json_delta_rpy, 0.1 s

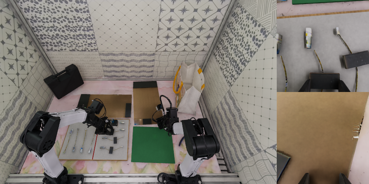R 366 -227 15, 62 28 -73, 42 -91 1, 41. L 273 95 33, -6 -53 -84, -99 10 0, 38. Camera -116 -79 896, 63 0 -77, 0 -100 0

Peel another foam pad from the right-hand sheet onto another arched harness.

{"right": {"position": {"x": 0.0, "y": 0.0, "z": 0.4}, "rotation": {"roll": 0.0, "pitch": 0.0, "yaw": 0.2}}, "left": {"position": {"x": 0.3, "y": 0.5, "z": 0.1}, "grip": 0.33}}
